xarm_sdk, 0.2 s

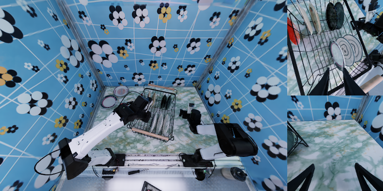R 375 -323 64, 87 -13 -47, -13 -99 2, 93. L 238 41 237, 35 -47 -81, -56 -80 23, 32. Camera -47 67 798, 64 1 -77, 1 -100 0
right.set_servo_cartesian([374.6, -323.3, 64.2, 178.1, -61.7, -6.0])
right.set_gripper_position(850)
left.set_servo_cartesian([237.9, 40.6, 236.7, 164.2, -32.7, -26.3])
left.set_gripper_position(290)

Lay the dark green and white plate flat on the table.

right.set_servo_cartesian([374.7, -323.3, 64.5, 178.1, -61.7, -6.0])
left.set_servo_cartesian([223.1, 34.4, 202.3, 164.1, -23.1, -21.1])
left.set_gripper_position(297)
